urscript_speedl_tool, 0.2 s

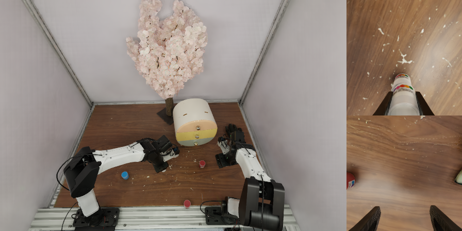R 254 830 366, -6 97 24, 97 0 24, 66. L -75 832 348, 22 97 11, 44 0 -90, 31. Camera 890, -2 77 64, 100 3 0

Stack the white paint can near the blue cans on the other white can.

speedl(in_tool([0.000, 0.000, 0.000, 0.00, 0.00, 0.00]), a=5) # right
rq_move(75) # right
speedl(in_tool([0.000, -0.003, 0.000, 0.00, 0.00, 0.00]), a=5) # left
rq_move(180) # left
